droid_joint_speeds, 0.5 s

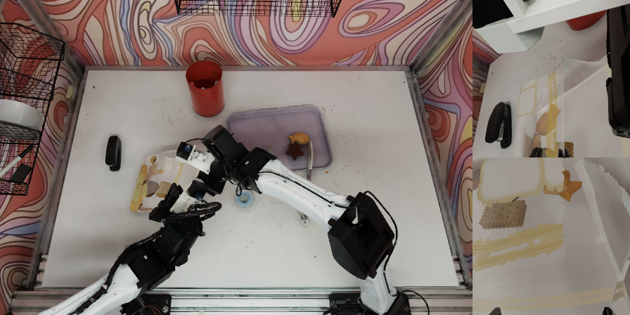R joints 48 123 97 -30 -17 -17, 328 134 93, 15 61 -78, 94 -32 -7, 65. L joints -48 60 24 2 -50 14, 277 187 141, 92 12 -37, -15 -78 -61, 12. Camera 34 34 906, 39 0 -92, 0 -100 0

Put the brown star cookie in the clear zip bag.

[-0.12, -0.32, -0.38, 0.08, 0.17, 0.26, 0.29, 0.00, -0.02, -0.01, 0.02, 0.03, 0.02, 1.00]
